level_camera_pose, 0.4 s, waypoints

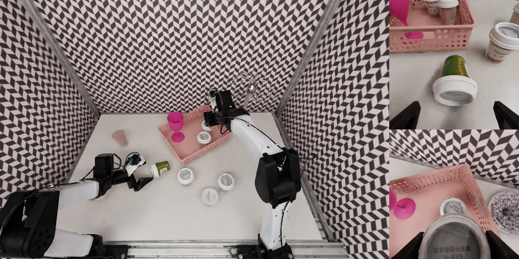R 83 603 578, -21 70 68, 95 -1 30, 72. L -226 723 355, 76 48 45, 51 0 -86, 87. Camera 793, -1 77 64, 100 1 0
R521651395479570568595499530072 L444681339576548545551500414087

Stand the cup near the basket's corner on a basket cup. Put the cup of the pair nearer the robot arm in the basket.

R518656404479572567595500530069 L448686342579542544549500413088
